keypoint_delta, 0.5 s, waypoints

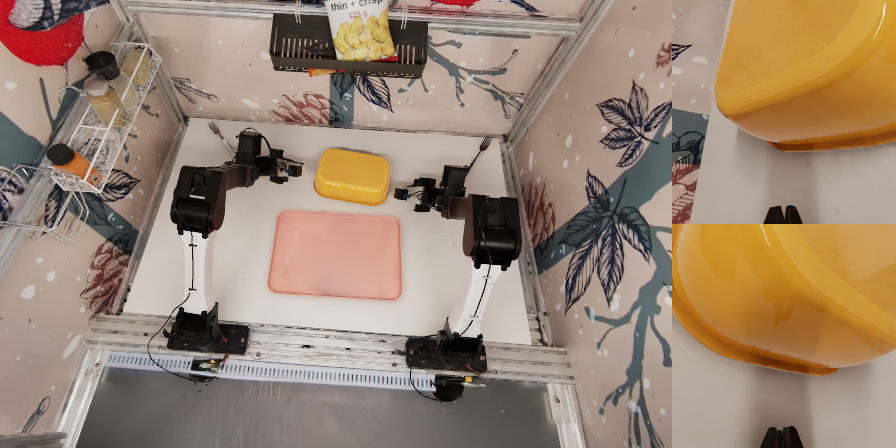R 229 954 622, -60 56 58, 13 -65 75, 0. L -102 932 697, 80 45 39, -5 70 -71, 0. Camera 983, 1 89 46, 100 -2 0

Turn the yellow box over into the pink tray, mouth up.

R502500510487486499488485498 L510513500502509476505511477
